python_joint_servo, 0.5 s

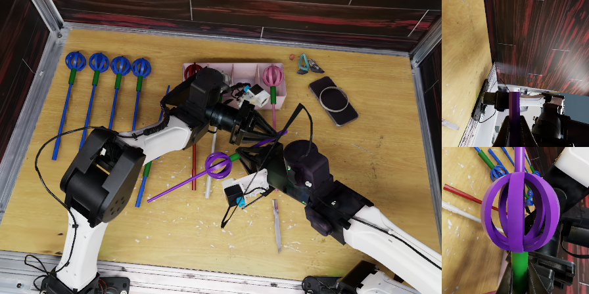R joints 38 67 38 2 -8 -80, 276 -53 179, 60 65 -47, 49 17 86, 15. L joints -35 129 85 28 77 -80, 325 -122 168, -38 -92 -5, 6 -8 99, 11. Camera 1 6 846, 40 -2 -92, 0 -100 2
right.servo_j([0.662, 1.176, 0.660, 0.027, -0.137, -1.392])
right.gripper.move(0.015)
left.servo_j([-0.607, 2.244, 1.483, 0.496, 1.339, -1.400])
left.gripper.move(0.011)

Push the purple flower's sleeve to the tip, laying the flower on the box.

right.servo_j([0.778, 1.201, 0.684, 0.032, -0.019, -1.329])
right.gripper.move(0.014)
left.servo_j([-0.632, 2.346, 1.652, 0.427, 1.313, -1.402])
left.gripper.move(0.009)
